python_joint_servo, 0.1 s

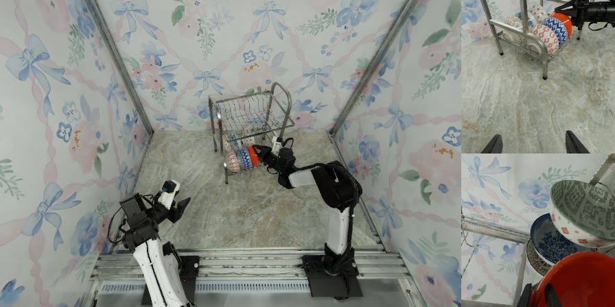R joints 24 119 58 58 -18 69, 489 -39 158, 75 65 -7, 17 -30 -94, 12. L joints 33 31 32 -48 57 42, 203 265 207, 76 -51 -40, -56 -83 0, 55. Camera -125 87 877, 63 -1 -78, -1 -100 1
right.servo_j([0.411, 2.081, 1.017, 1.007, -0.307, 1.196])
right.gripper.move(0.012)
left.servo_j([0.584, 0.537, 0.556, -0.842, 0.996, 0.741])
left.gripper.move(0.055)

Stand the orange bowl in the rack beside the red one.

right.servo_j([0.370, 2.119, 1.035, 1.005, -0.366, 1.201])
right.gripper.move(0.000)
left.gripper.move(0.056)
